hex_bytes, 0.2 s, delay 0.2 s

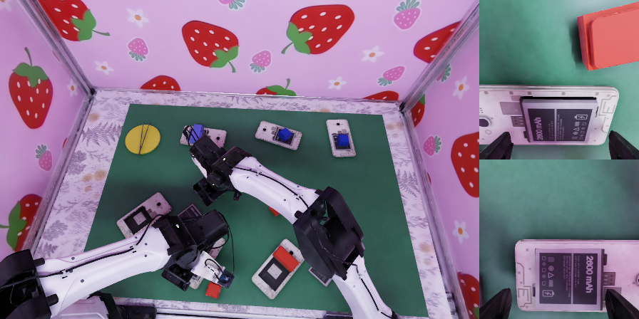R -73 770 335, -22 95 23, 75 1 66, 85. L -122 768 120, -1 100 0, -50 -1 -87, 86. Camera 805, 0 88 48, 100 0 0

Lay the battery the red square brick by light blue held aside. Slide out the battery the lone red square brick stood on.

7FD7F27FB80080080012F81282E83F7E87FF80B11F
